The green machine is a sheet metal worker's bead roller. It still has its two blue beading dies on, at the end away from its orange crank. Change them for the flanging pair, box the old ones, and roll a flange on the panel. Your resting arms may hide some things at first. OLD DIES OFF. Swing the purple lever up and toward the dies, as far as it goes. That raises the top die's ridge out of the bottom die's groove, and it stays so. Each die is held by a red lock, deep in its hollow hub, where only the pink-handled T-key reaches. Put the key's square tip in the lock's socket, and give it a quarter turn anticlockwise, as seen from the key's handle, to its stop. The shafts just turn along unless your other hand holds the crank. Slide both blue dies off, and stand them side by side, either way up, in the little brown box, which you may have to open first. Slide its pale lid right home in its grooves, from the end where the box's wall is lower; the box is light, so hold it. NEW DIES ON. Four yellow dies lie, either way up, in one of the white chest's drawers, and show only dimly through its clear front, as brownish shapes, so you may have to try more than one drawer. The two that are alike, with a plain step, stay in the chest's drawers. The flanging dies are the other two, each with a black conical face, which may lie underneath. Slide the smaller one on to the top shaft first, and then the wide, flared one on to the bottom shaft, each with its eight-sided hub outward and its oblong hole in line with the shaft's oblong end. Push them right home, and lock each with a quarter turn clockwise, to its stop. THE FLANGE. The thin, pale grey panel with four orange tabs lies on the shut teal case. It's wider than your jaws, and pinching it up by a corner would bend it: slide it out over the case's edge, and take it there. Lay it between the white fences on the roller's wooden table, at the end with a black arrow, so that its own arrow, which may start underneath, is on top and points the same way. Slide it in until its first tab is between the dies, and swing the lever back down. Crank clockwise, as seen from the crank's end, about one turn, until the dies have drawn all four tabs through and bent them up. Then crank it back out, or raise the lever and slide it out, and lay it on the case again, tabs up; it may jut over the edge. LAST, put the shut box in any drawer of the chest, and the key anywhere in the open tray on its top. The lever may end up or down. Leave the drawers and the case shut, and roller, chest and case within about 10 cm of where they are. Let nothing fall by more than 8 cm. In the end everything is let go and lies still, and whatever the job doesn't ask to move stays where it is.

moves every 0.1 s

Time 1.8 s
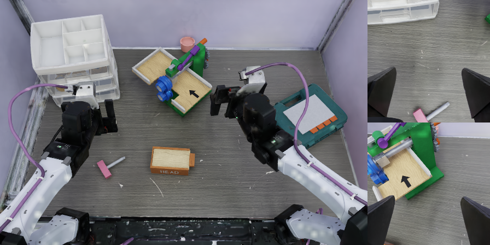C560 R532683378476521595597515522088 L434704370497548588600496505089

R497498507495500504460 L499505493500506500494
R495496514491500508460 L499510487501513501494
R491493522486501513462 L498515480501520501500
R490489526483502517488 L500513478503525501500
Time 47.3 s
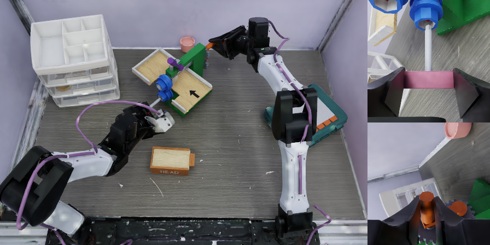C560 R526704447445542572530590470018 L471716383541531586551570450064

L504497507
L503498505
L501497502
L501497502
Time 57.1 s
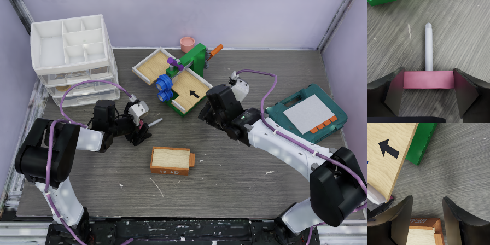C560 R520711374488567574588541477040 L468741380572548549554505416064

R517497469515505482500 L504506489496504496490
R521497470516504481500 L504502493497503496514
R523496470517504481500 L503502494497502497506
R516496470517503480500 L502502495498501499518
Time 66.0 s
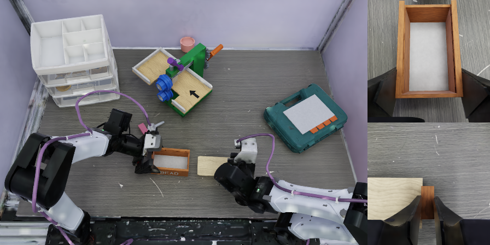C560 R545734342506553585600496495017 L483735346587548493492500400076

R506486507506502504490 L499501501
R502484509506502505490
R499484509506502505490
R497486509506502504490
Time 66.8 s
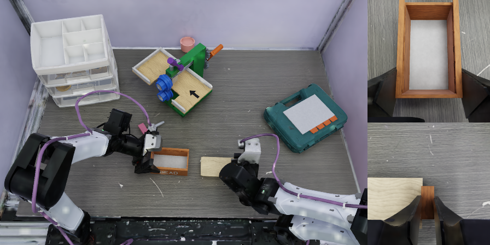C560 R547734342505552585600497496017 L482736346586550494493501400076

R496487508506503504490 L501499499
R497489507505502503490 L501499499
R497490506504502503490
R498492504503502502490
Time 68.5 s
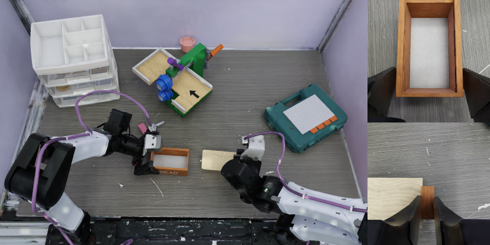C560 R549728344509548587599499490017 L482736347586551495493501400088

R541485489489502484490 L502498499
R544490484485500480490 L502486498
R546494481483499478490 L502475498
R546494480482499478490 L502464499
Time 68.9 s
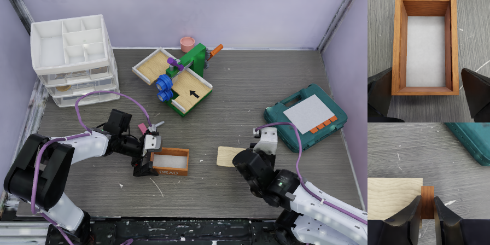C560 R561721343521552583598485484017 L481735345585552494493499400088

R545493480482499479490 L504453503501501497500
R544493481482498480490 L502456511500495493460
R542492481482498480490 L499465515497490490460
R528497484485496485490 L495473520493484487471
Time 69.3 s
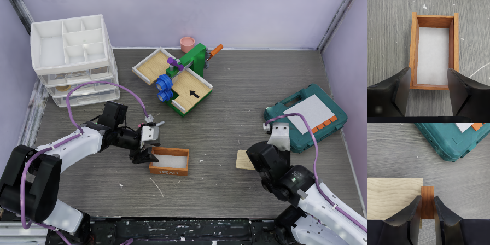C560 R574716340534556575593468482017 L481725349587550499499501400049

R514501488488495490490 L496473525492481484500
R504505491491494495490 L497470528492480481500
R501506494494495497490 L498466530494479480500
R500505495495496499490 L499463532495479479500
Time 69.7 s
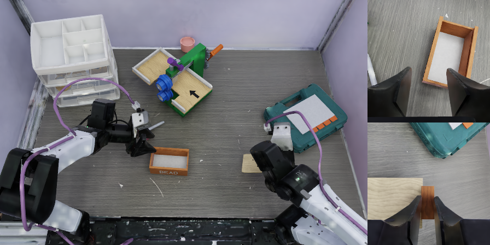C560 R576715339536558573591462486017 L478722357590540516521490403047

R499504496496497499490 L498461533496479479500
R499504496496498500490 L498460534497479478500
R500503497 L496459535498478479500
L495460536498478480500
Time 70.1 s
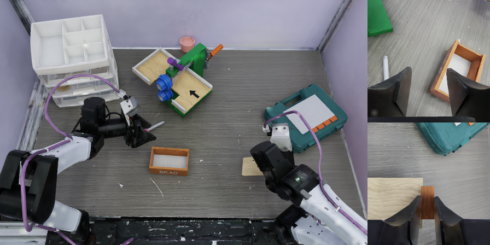C560 R576716338534560572591461489017 L476715365591526533538479410047

L494462537497476481500
L492464538497475481500
L490468538496475481500
L488469539495474481500
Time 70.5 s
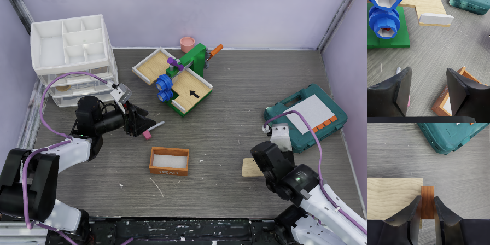C560 R576717337534561572591461490017 L474708374585516551553468421047

L487468539496474481500
L492469539497476483500
L496471537499479485500
L501474534500483487500
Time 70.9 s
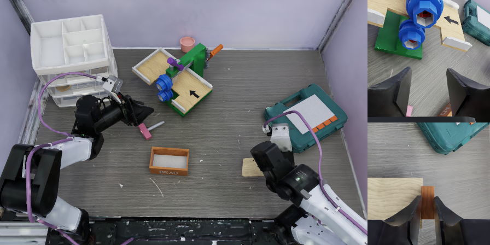C560 R576717337534561572591461490017 L471706382573512567564455438047

L506473530503489490500
L509474525506493492500
L510475521507496494500
L510478518507497495500
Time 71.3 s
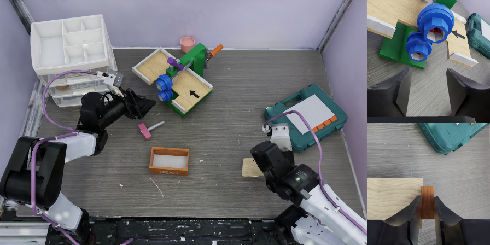C560 R576717337534561572591461490017 L473705387569510571566452443047

L510477516507498496500
L510477516507498496500
L510477515507499496500
L509479514507499496500
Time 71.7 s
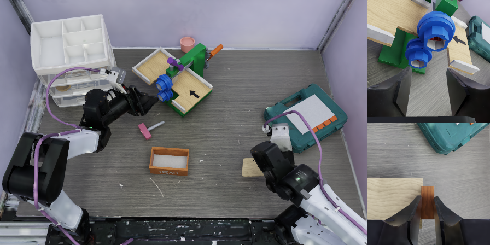C560 R576717337534561572591461490017 L475704390569510572567452443047

L507480511506499496500
L506480509506499496500
L505478508507499496500
L505478508507499496500
L505478507507499496500
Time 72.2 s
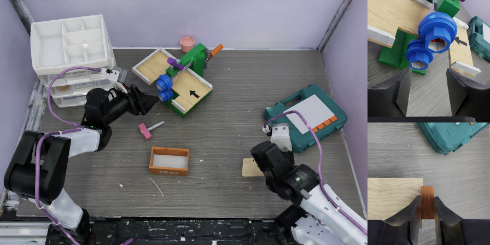C560 R576717337534561572591461490017 L475705391568510572567452443047

L505478507507499496500
L505480506506500497500
L503486505505500498500
L501493503
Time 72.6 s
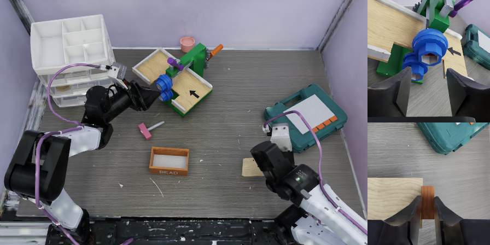C560 R576717337534561572591461490017 L476699393568504573566453441047

hold
L500502499
L500503499
L500503499
L500503499
L500503499
L500503499
L500502499
L499503499
L499502499
L504502504
L509502508
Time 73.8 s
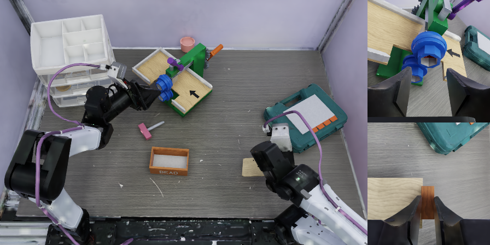C560 R576717337534561572591461490017 L477699393569503573565453440047

L512501512
L513498513500500499500
L510497513
L508497512
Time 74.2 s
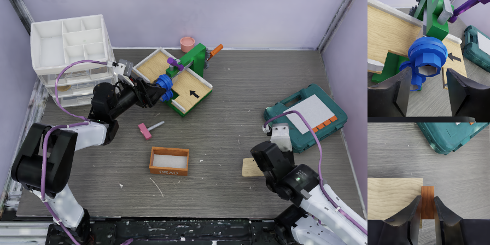C560 R576717337534561572591461490017 L481700396569503572565453440047

L505497509
L503495506
L501496503
L500496502
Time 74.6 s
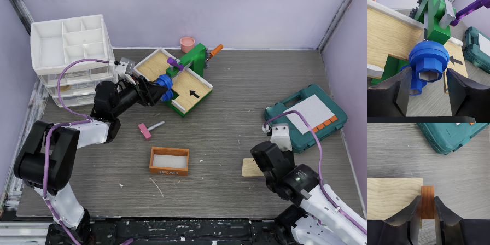C560 R576717337534561572591461490017 L482700397569503572565453440047

L501496502
L500496502
L501496502500500500474
L500498501500500500474
L500500500500500500482
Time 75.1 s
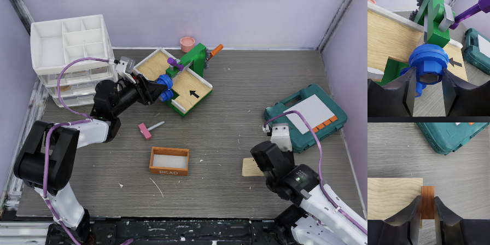C560 R576717337534561572591461490017 L482699398569503572565453440033

L500500500500500500489
L500500500500500500489
L500500500500500500489
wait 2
L495500495
L490500490
L485500485
L483500481
L484500481
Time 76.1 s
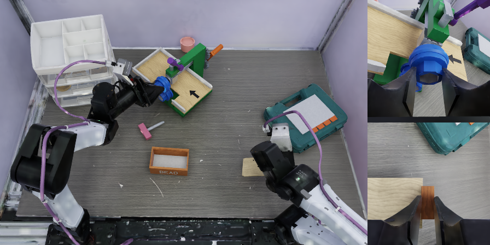C560 R576716337534561572591461490017 L480699396568503573566453441033

L487500484
L488500485
L488500485
L488500485
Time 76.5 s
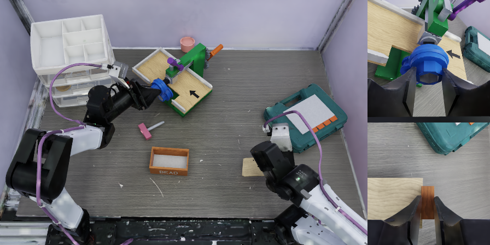C560 R576716337534561572591461490017 L477699393568503573566453441033

L488500486
L488498487
L490496489
L492496491
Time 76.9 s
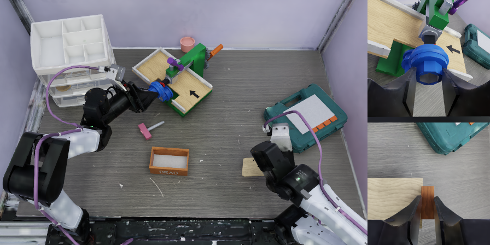C560 R576716337534561572591461490017 L476700391568504573565452441033

L494497492
L495498493
L494498493
L494498493
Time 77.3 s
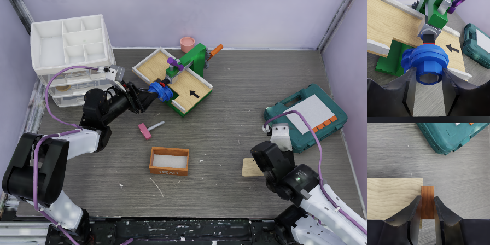C560 R576716337534561572591461490017 L475700390569504573565452441033

L495497495
L497496497
L500497499
hold
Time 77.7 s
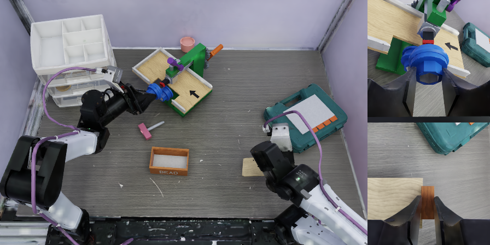C560 R576716337534561572591461490017 L474700389569504572565452441033

hold
L500498501
hold
hold
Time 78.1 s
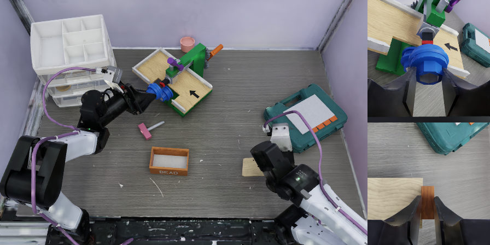C560 R576716337534561572591461490017 L474699389569503572565453440033

hold
hold
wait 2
L503502495499503506490
L506504490498507511490
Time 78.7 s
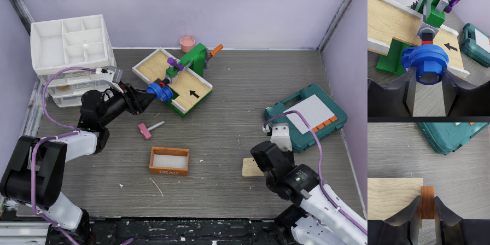C560 R576716337534561572591461490017 L474699389570504572565454440033

L509506484497511517490
L512506481497514521490
L514507480497516523490
L516512477496517525490
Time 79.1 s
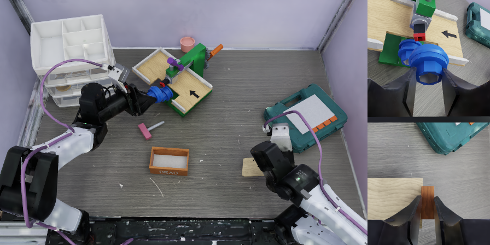C560 R576716337534561572591461490017 L476699385574516565566465433033

L517517474494518526490
L515519473493517526490
L513518472494517526490
L511516471494517526490
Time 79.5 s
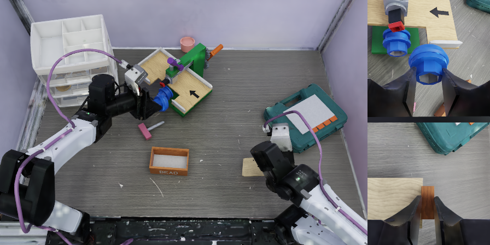C560 R576716337534561572591461490017 L481702380578535552561477425033

L510515471494517526490
L509514471495516527490
L507516471494515527490
L506520471493515528490
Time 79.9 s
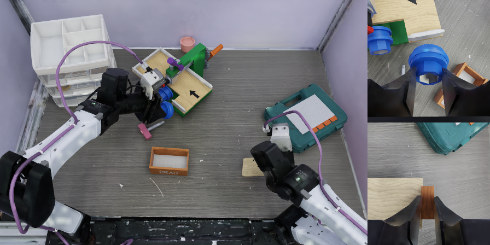C560 R576716337534561572591461490017 L485701373576551541553489416033

L504523472492515529490
L503524472492515529490
L502524471492515529490
L501522470493515529490
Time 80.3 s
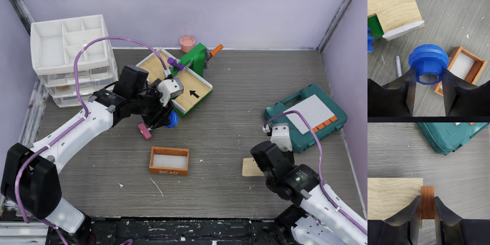C560 R576716337534561572591461490017 L489704368567569529542497409033

L500520470493515529490
L499518470494514529490
L498517470494514529490
L497516470494514530490
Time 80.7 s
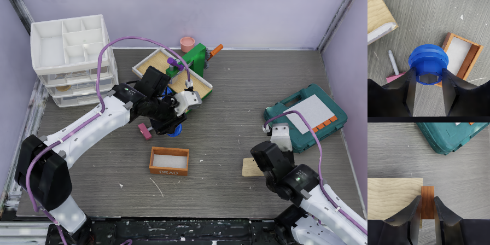C560 R576716337534561572591461490017 L493707361553583519529503404033

L497516471493515530490
L495515471493515530490
L494515470493515531490
L492514469494515531490
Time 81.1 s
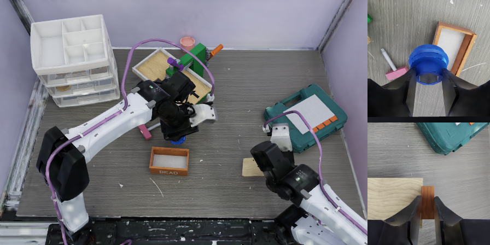C560 R576716337534561572591461490017 L497710356535593510514506401033

L492512469494515531490
L490511469494515531490
L487516474495512528490
L485520478495510524490
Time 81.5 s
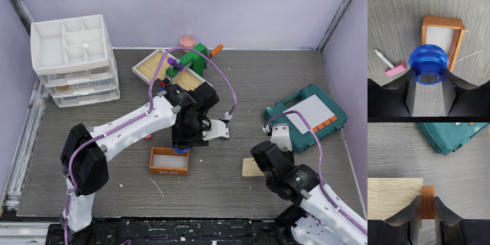C560 R576716337534561572591461490017 L500713350517598505499506400033

L483521482495507521490
L484518487496505516490
L486516489497504512490
L487514490497503510490
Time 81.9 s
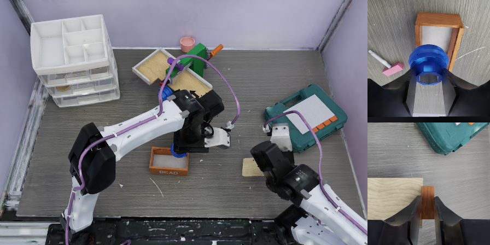C560 R576716337534561572591461490017 L499718348509600504496504400033

L487515489496503510490
L489515490497503509490
L490516491497503508490
L489517490497503508490
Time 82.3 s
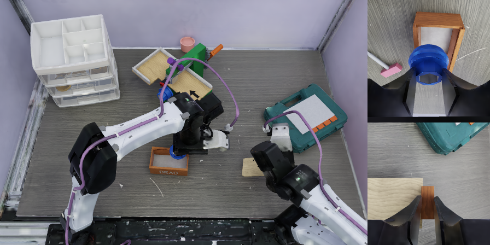C560 R576716337534561572591461490017 L498721348508600504496504400033

L490513490497503508490
L491510491497503508490
L491507491497503507490
L491507491497503508490
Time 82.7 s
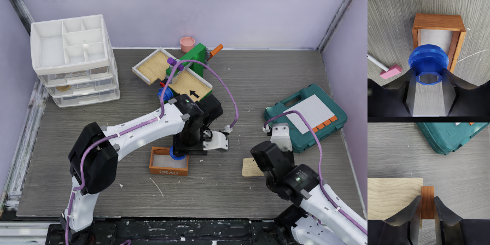C560 R576716337534561572591461490017 L498722348508600504496504400033

L490507490496503508490
L490507490496503508490
L490506490496502507490
L491504492497502506490
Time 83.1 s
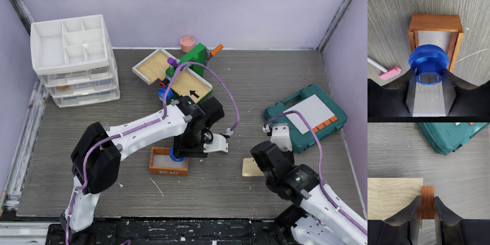C560 R576716337534561572591461489017 L498723347505600503494503400033

L492501494498501505490
L494500497499500503490
L496500498
hold
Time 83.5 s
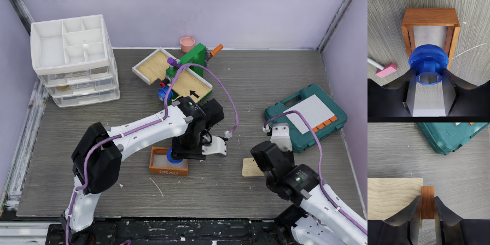C560 R576716337534561572591461489017 L496723346501600501493501400033

hold
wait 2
L500505499
L500509498
L501508498
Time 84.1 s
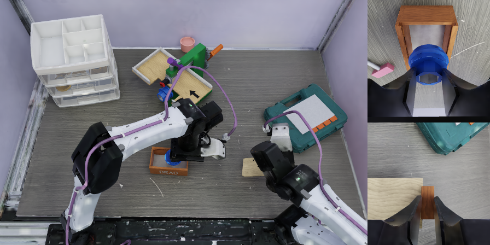C560 R576716337534561572591461489017 L494726344499600499493499400033

L504503501
L507504503502500496490
L507509504502500496490
L508516504502500496490
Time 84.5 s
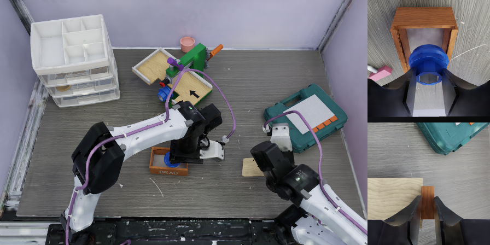C560 R576716337534561572591461489017 L494728344498600499493499400033

L509520504502500497490
L510517504502500496490
L512521503502500497490
L514525503501499497490
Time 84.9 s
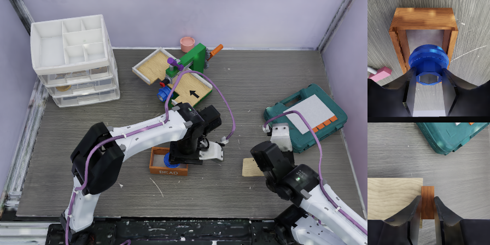C560 R576716337534561572591461489017 L494729344499600500493500400033

L515528503
L516529503500499497490
L516532503500499497490
L516535503500499497490
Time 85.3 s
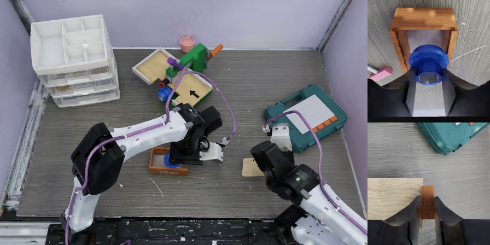C560 R576716337534561572591461489017 L494729344498600501492501400033

L516538504500499496490
L516540504500499496490
L516540503499499496490
L516539503499499496490
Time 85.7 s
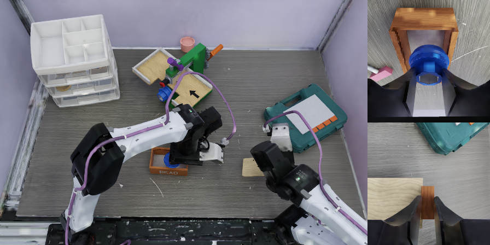C560 R576716337534561572591461489017 L494729344498600502492502400033

L516539503499499496490
L516539503499499496490
L516539503499499497490
L516539503499499497490
L516539503499499497490
L516539503499498497490
L516539503499498496490
L516539503498498496490
L516539503498498496490
L516539503498498496490
L516539503498498496490
L500500500500500500490
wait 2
L502502501
L506507503499499497490
L510511505498498495490
L510504505499498495490
L510496502498499496490
L510489502498499496490
L510483503498499496490
L508484503499499496490
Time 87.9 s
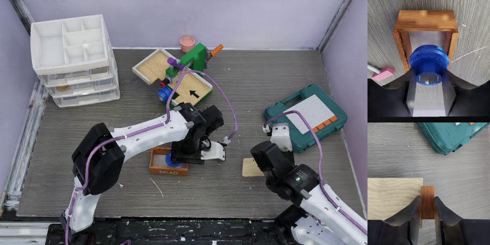C560 R576716337534561572591461489017 L495727345499600502492502400033

L506487502499499497490
L504493501499499497490
L504494501499499497490
L506494502499499496490
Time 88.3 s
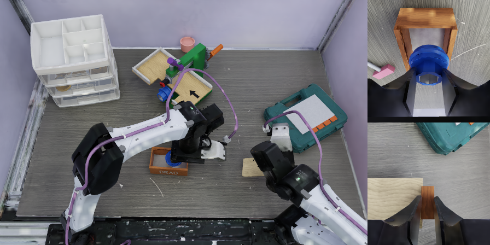C560 R576716337534561572591461489017 L495726344499600501492501400033

L506494502500498496490
L505494502500499497490
L504495502
L502497502
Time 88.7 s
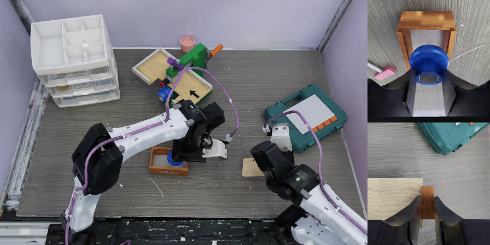C560 R576716337534561572591461489017 L496725345501600501492501400033

L500498501
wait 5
L498502501
L496504503
L496504503
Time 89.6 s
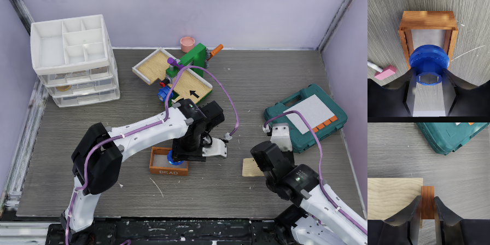C560 R576716337534561572591461489017 L496725345502600501493501400033

L497504502
L499510500
L499516499
L501523499
